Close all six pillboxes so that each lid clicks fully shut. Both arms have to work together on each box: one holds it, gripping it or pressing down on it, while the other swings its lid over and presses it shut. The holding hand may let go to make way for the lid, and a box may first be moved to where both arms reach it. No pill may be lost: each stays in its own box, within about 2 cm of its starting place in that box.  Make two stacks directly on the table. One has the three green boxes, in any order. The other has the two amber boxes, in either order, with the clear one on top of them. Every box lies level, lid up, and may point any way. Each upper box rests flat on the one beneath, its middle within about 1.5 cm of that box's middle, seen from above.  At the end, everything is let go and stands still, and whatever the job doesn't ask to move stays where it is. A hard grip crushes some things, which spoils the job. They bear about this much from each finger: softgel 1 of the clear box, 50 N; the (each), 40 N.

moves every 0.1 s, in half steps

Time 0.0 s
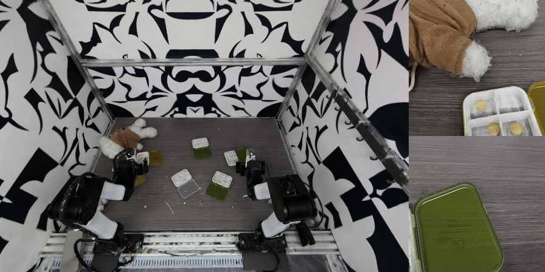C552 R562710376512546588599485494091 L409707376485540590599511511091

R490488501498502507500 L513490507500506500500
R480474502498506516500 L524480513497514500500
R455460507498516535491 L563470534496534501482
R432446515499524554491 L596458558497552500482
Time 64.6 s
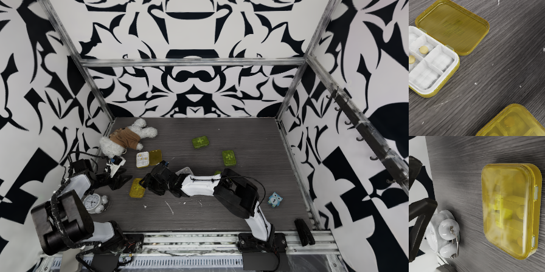C552 R431700335420557519557582493052 L408701351556561556574494433050

R628490510503514509500 L512512594474390513540
R627494509503514509500 L506512596474378513521
R616496509504514510500 L496506592480378516506
R606496507504512510500 L484500584485378517500
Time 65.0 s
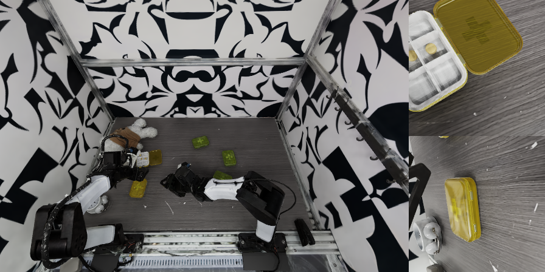C552 R455701336423558526557581488052 L419705360527577558594491467089

R582496505504508510500 L474492577494394517500
R562496504503506509500 L472486563500408517500
R535494502504502507500 L469488540502430514500
R518496499503498506500 L471490525503448511500
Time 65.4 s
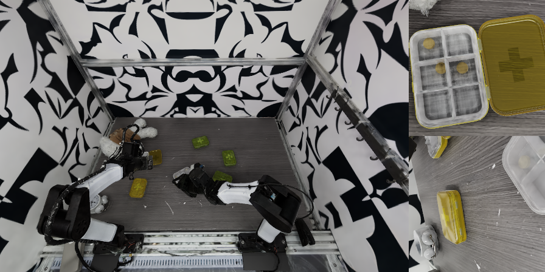C552 R468702337424556532554582484052 L420706370499582557600497507089

R504496496503496506500 L474492513505466509500
R499498496501496504500 L478490512505478509500
R496498496501494504500 L484490512508486509500
R496498496501494504500 L488488514508490509500
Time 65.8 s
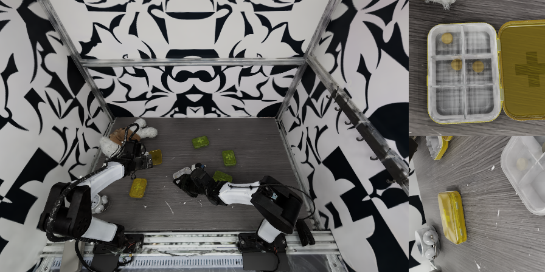C552 R469701337423555533554583485052 L418706370491583555598499519089

R496498496501494504500 L490488515510492507500
R496498496 L493488515508494506500
R496500496 L494488514507496504500
R497500497 L498490513506498503500
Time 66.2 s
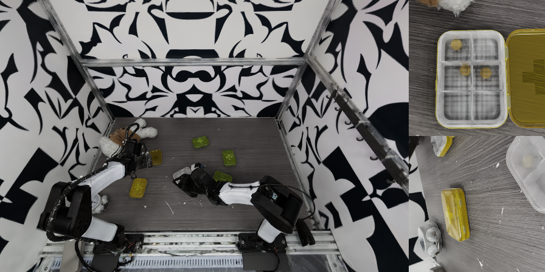C552 R469701337422554532552584486052 L417705371487582556598501522089

L500494508
R500504500 L501498504
R500504500
R500504500
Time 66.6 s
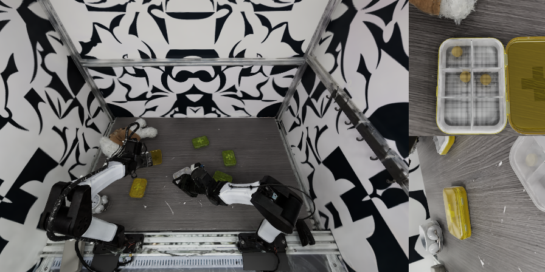C552 R469700337421553531552584487052 L417705372486581557598501522089

R500506500
R500504500
R500504500
R500506500
R500504500
R500504500
R500504500
R500504500
R500504500
hold
R500504500
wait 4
L497512508
